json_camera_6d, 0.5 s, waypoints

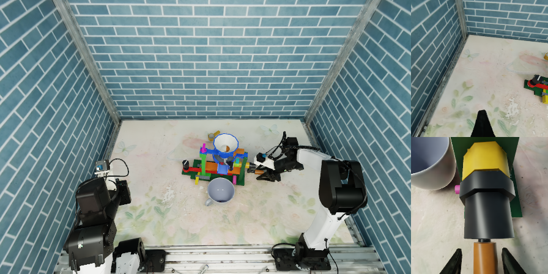R 245 169 937, -71 39 59, 13 -74 66, 45. L -289 146 664, -19 -32 93, 98 -16 14, 0. Camera 903, 1 -64 -77
{"right": {"position": [0.245, 0.169, 0.937], "rotation": [-0.695, -0.544, -0.471, 0.133, -0.740, 0.659], "gripper": 0.045}, "left": {"position": [-0.289, 0.146, 0.664], "rotation": [-0.106, -0.933, -0.343, 0.976, -0.164, 0.144], "gripper": 0.000}}

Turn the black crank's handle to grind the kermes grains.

{"right": {"position": [0.284, 0.145, 0.906], "rotation": [-0.688, -0.540, -0.484, 0.134, -0.750, 0.647], "gripper": 0.046}, "left": {"position": [-0.289, 0.146, 0.664], "rotation": [-0.107, -0.933, -0.343, 0.976, -0.164, 0.144], "gripper": 0.000}}
